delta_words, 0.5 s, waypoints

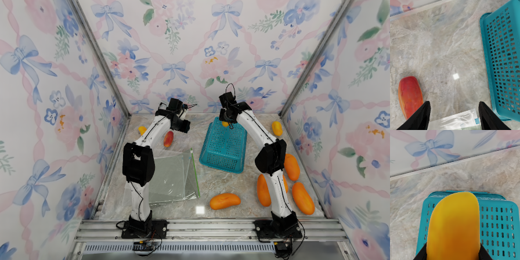R 191 702 664, 8 80 60, 98 6 -21, 42. L -68 716 601, 27 85 46, 92 -9 -38, 60. Camera 882, 0 78 63, 100 0 0

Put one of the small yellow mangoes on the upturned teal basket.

R left 18 down 41 away 2 cw 1 close 4 L left 81 down 3 near 21 tipaway 3 ccw 6 open 12
